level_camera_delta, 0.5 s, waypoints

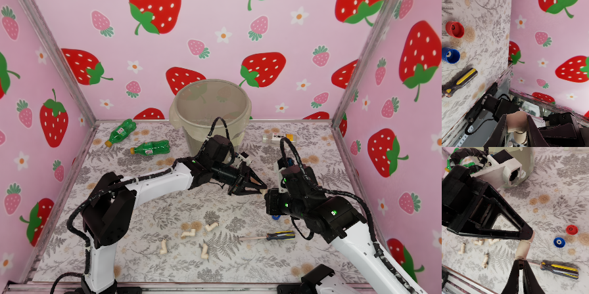R 131 660 365, -36 74 57, 93 33 16, 7. L 113 684 410, 91 34 -22, 37 -93 10, 22. Camera 875, -1 76 64, 100 1 0

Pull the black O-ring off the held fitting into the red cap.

R512472479483538532496 L485523520499489509490
